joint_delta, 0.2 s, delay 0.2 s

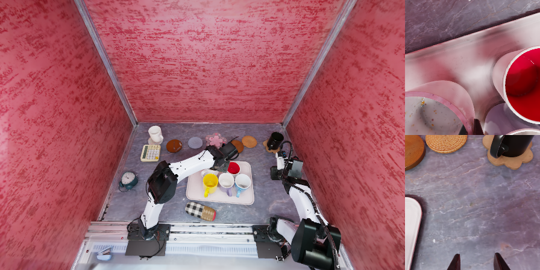R joints -15 61 32 -19 -11 -11, 294 -356 111, 70 0 -72, 0 -100 0, 32. L joints -53 117 101 -55 -12 -30, 306 -48 116, 35 -12 -93, -36 -93 -2, 7. Camera -149 37 928, 64 1 -76, 1 -100 0

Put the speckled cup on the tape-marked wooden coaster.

R500500500500500500499 L501489504503495503493
